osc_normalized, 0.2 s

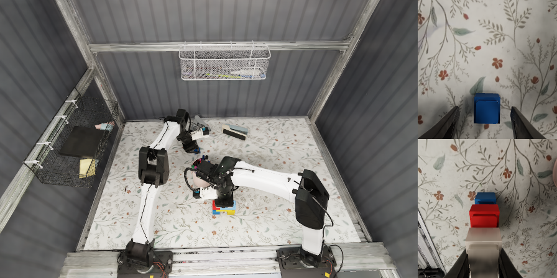R 188 3 102, -1 -1 -100, 100 -5 -1, 31. L 517 121 37, 10 -43 -90, -97 -24 1, 59. Camera -128 60 889, 63 -1 -77, -3 -100 -1

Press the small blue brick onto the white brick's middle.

[0.000, 0.000, 0.000, 0.000, 0.000, 0.000, 0.62, -0.002, -0.004, -0.039, 0.000, 0.000, -0.003, -0.18]
